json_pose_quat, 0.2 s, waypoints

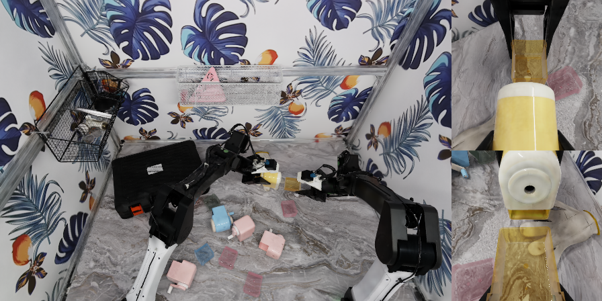R 406 -230 119, 39 72 -57, 92 -24 32, 46. L 429 -110 150, -1 -82 -57, -92 23 -31, 46. Camera -96 56 872, 67 -1 -74, -2 -100 0
{"right": {"position": [0.406, -0.230, 0.119], "rotation": [0.154, -0.655, -0.598, -0.437], "gripper": 0.046}, "left": {"position": [0.429, -0.110, 0.150], "rotation": [0.259, 0.489, -0.739, 0.383], "gripper": 0.046}}

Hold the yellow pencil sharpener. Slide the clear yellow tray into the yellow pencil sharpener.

{"right": {"position": [0.417, -0.225, 0.109], "rotation": [0.180, -0.631, -0.612, -0.441], "gripper": 0.000}, "left": {"gripper": 0.000}}
